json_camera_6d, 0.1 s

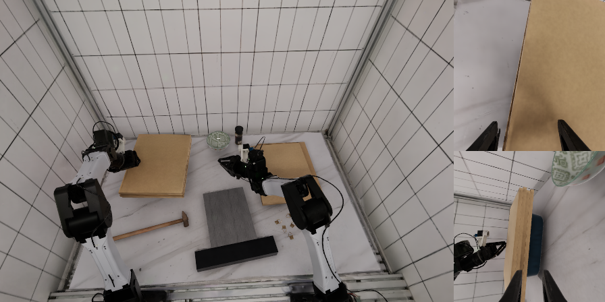R -21 49 1017, -83 -24 50, 30 56 77, 24. L -406 51 1003, 10 13 99, 96 -26 -6, 60. Camera 919, 0 -65 -76
{"right": {"position": [-0.021, 0.049, 1.017], "rotation": [0.469, -0.793, 0.389, 0.303, 0.558, 0.773], "gripper": 0.024}, "left": {"position": [-0.406, 0.051, 1.003], "rotation": [-0.253, -0.955, 0.155, 0.963, -0.264, -0.058], "gripper": 0.060}}

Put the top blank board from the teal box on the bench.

{"right": {"position": [-0.057, 0.048, 1.020], "rotation": [0.478, -0.757, 0.446, 0.231, 0.598, 0.768], "gripper": 0.024}, "left": {"position": [-0.406, 0.051, 1.003], "rotation": [-0.253, -0.955, 0.156, 0.963, -0.264, -0.058], "gripper": 0.060}}
